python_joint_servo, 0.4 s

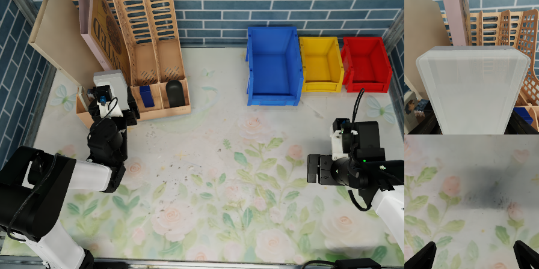R joints 5 65 44 -44 3 5, 260 -288 108, 43 -1 -90, -1 -100 0, 88. L joints -14 104 31 71 -24 0, 444 263 153, 98 18 -3, 18 -98 -1, 69. Camera -26 -11 837, 45 5 -89, 3 -100 -4
right.servo_j([0.085, 1.127, 0.776, -0.776, 0.049, 0.094])
right.gripper.move(0.088)
left.servo_j([-0.249, 1.817, 0.548, 1.239, -0.424, 0.002])
left.gripper.move(0.069)

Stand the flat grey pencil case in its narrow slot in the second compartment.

left.servo_j([-0.248, 1.845, 0.535, 1.251, -0.429, -0.004])
left.gripper.move(0.062)
